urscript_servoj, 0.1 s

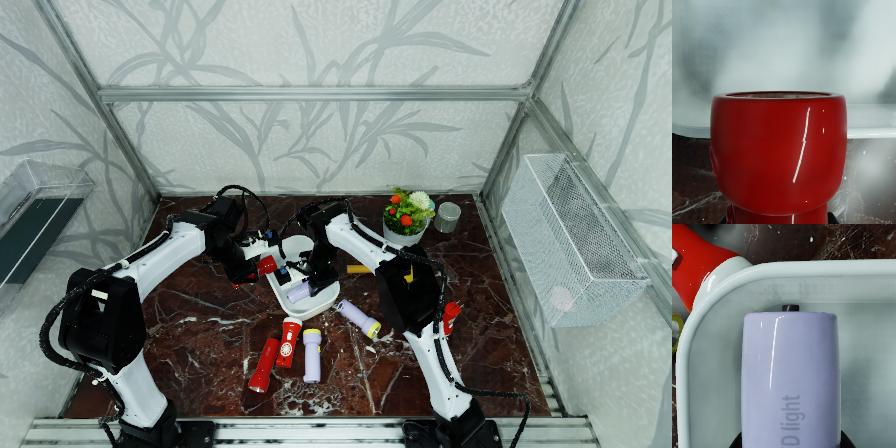R joints 35 132 114 -71 -21 -83, 332 8 81, -20 31 -93, 87 49 -3, 36. L joints -16 104 81 -55 13 42, 357 157 116, 14 -28 -95, -87 -49 2, 37. Camera -119 -62 880, 64 0 -77, 0 -100 -1
servoj([0.6181, 2.2978, 1.9904, -1.2461, -0.3714, -1.4487]) # right
rq_move(156) # right
servoj([-0.2757, 1.8107, 1.4126, -0.9518, 0.2283, 0.7410]) # left
rq_move(152) # left

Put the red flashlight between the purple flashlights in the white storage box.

servoj([0.6149, 2.3243, 1.8736, -1.0849, -0.3700, -1.4355]) # right
rq_move(255) # right
servoj([-0.2677, 1.8169, 1.4435, -0.9459, 0.2632, 0.7677]) # left
rq_move(255) # left
